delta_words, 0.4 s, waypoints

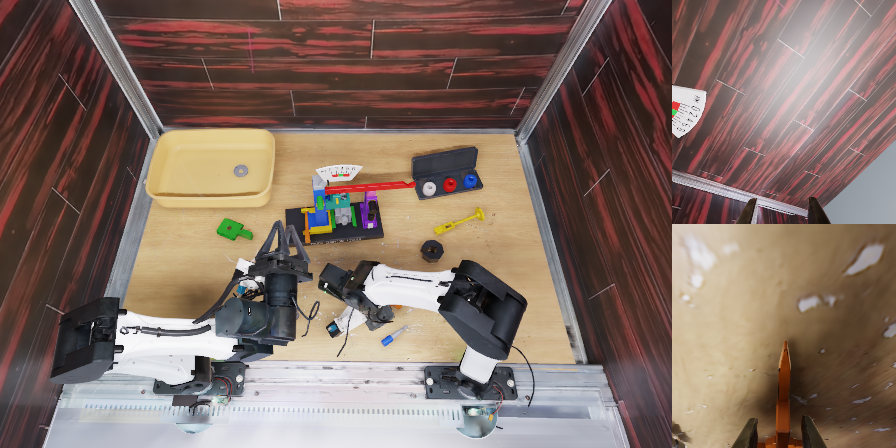R 89 963 299, 22 96 15, -49 -3 87, 25. L -101 642 348, 0 -12 99, -57 -82 -10, 28. Camera 981, -1 87 49, 100 1 0

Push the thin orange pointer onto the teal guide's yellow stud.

R right 0 close 11 L right 0 tipaway 0 open 1
